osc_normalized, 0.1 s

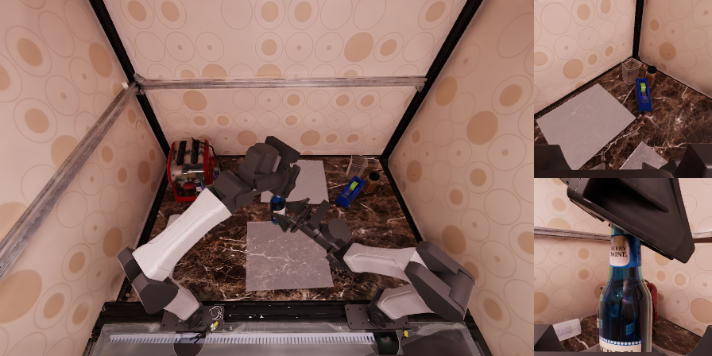R 278 22 229, 57 79 23, 80 -59 2, 46. L 303 -5 337, 62 -63 -46, -71 -70 1, 40. Camera -125 62 876, 64 -1 -77, -1 -100 0

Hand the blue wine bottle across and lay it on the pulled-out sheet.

[-0.016, 0.015, 0.001, 0.002, 0.000, 0.020, 0.34, 0.004, -0.004, 0.008, -0.002, -0.005, 0.002, -0.14]
